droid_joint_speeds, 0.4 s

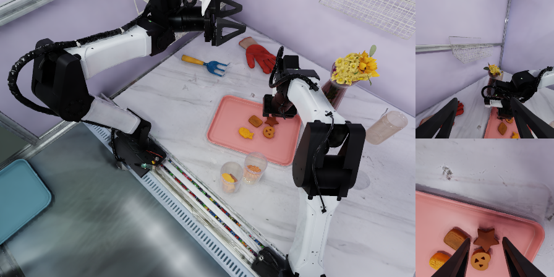R joints 40 135 114 -55 0 2, 394 30 41, 19 15 -97, 62 -79 0, 53. L joints 5 67 49 17 51 -1, 360 202 344, 70 -72 -1, -72 -70 2, 83. Camera -89 -114 716, 33 33 -88, 68 -73 -2

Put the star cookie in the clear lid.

[0.00, -0.01, -0.01, 0.00, 0.00, 0.00, 0.42, 0.00, 0.00, 0.00, 0.00, 0.00, 0.00, 0.10]
